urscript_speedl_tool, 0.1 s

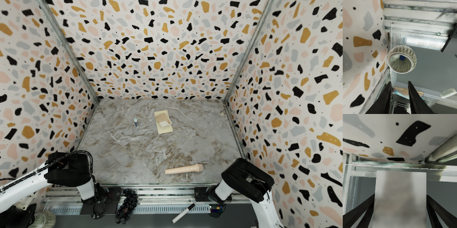R 466 840 -49, 50 86 1, 3 -1 -100, 94. L -583 727 11, -17 98 -10, 97 19 14, 32. Camera 884, 1 77 63, 100 -2 0

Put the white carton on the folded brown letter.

speedl(in_tool([0.000, 0.000, 0.000, 0.00, 0.00, 0.00]), a=5) # right
rq_move(0) # right
speedl(in_tool([0.000, 0.000, 0.000, 0.00, 0.00, 0.00]), a=5) # left
rq_move(170) # left
